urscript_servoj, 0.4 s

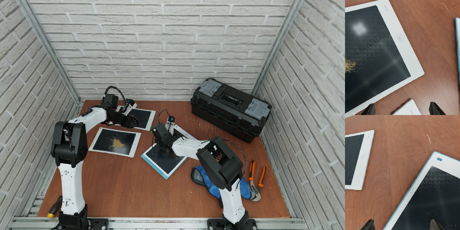R joints 43 115 71 -3 27 45, 421 -22 76, 75 8 -66, -12 -96 -24, 56. L joints -6 127 97 -33 31 18, 502 155 71, 30 -57 -76, -59 -74 32, 56. Camera -122 -56 891, 64 0 -77, 0 -100 1
servoj([0.7432, 2.0065, 1.2394, -0.0566, 0.4626, 0.7853]) # right
rq_move(103) # right
servoj([-0.1058, 2.2218, 1.6859, -0.5846, 0.5490, 0.3151]) # left
rq_move(103) # left

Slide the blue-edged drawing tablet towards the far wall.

servoj([0.8612, 1.6757, 0.8661, -0.2737, 0.6436, 1.2324]) # right
rq_move(126) # right
servoj([-0.3321, 2.0932, 1.4607, -0.4254, 0.5584, 0.3108]) # left
rq_move(126) # left
